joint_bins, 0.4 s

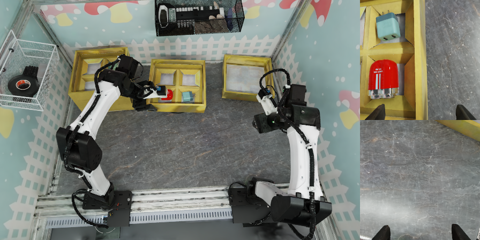R joints -11 66 74 -75 -11 -25, 241 -319 239, 40 11 -91, 27 -96 0, 57. L joints -19 103 99 -66 29 74, 359 98 216, 12 -56 -82, -98 7 -19, 67. Camera -121 2 979, 45 -1 -89, -2 -100 0

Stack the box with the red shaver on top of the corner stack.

128 128 128 128 128 128 155 124 130 119 143 127 121 84
